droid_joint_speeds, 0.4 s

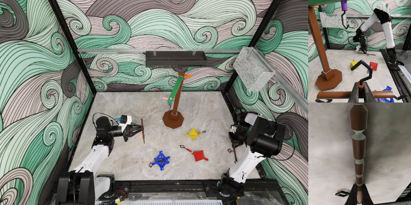R joints -27 111 69 -63 8 -14, 236 -449 14, -28 0 -96, -20 -98 6, 8. L joints -1 65 27 38 81 1, 233 133 250, 13 -99 0, -99 -13 -1, 10. Camera -135 75 876, 65 -1 -76, -1 -100 1

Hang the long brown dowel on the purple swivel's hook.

[0.05, -0.14, 0.15, -0.30, -0.01, 0.05, 1.00, 0.00, 0.00, 0.00, 0.00, 0.00, 0.00, 1.00]
